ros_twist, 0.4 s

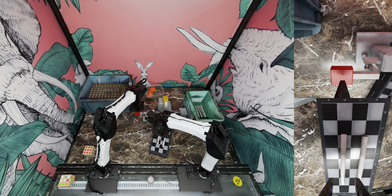R 208 -46 104, 11 -2 -99, -29 -96 -1, 34. L 377 114 131, 14 1 -99, 2 -100 -1, 0. Camera -120 43 879, 64 0 -77, 0 -100 0

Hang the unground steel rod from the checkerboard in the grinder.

right_twist: {linear: {x: 0.000, y: 0.004, z: -0.002}, angular: {x: 0.00, y: 0.01, z: 0.00}}
right_gripper: {position: 0.035}
left_twist: {linear: {x: 0.000, y: 0.000, z: 0.000}, angular: {x: 0.00, y: 0.00, z: 0.00}}
left_gripper: {position: 0.000}
